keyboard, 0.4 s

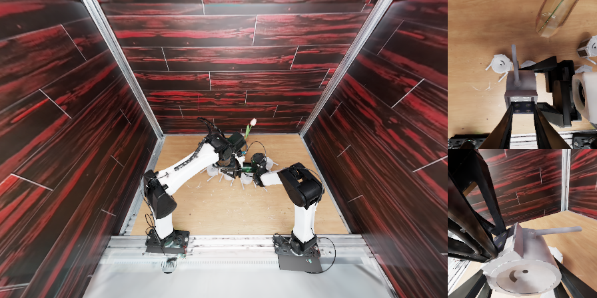R 1 636 388, -100 1 5, 5 27 96, 72. L -1 582 368, 2 94 33, 100 0 -5, 32. Camera 795, 0 78 63, 100 1 0

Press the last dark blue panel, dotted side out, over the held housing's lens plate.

R> r1 x41 L> x10
